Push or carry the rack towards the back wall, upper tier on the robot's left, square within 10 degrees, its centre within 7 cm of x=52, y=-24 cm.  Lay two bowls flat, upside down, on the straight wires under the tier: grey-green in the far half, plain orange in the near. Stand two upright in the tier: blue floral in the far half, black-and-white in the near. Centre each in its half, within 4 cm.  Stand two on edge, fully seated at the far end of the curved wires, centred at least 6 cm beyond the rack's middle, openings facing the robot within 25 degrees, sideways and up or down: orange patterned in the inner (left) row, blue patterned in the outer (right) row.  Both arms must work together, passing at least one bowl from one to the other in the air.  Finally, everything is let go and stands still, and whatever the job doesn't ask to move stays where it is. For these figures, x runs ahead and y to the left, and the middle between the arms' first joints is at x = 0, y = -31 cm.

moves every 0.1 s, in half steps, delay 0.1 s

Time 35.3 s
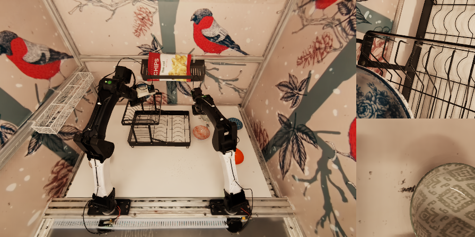C549 R541691422519585549598478500039 L455644401541577549525542413006

R509574516 L496574514475502499494
R507572517 L496554507480502497494
R506566515 L499538504486502496494
R506562515 L500538506488502495494
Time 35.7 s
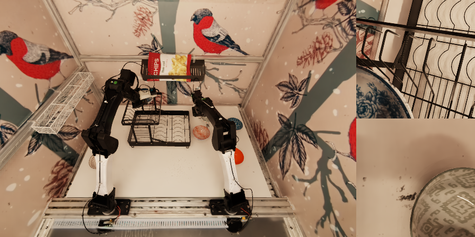C549 R542697425519585550598478500039 L454651403540581543525535410006

R507562510494498500500 L500542508487502498494
R507558508494498500500 L500546508487502498494
R504554507494498500500 L501548510487502498494
R503548503494498500500 L500544508487502498494
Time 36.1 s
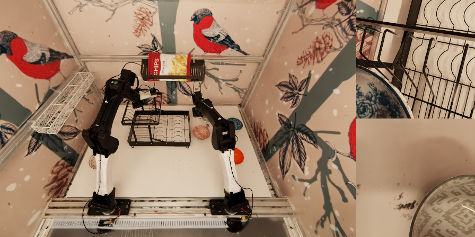C549 R543700427520584550597478499039 L455652403540581542525535410006

R502550501492498500500 L498548509487502498494
R503548503492498500500 L499552511489502497494
R503548503492498500500 L498552509489502497494
R502542501494498502500 L500542508491502496494
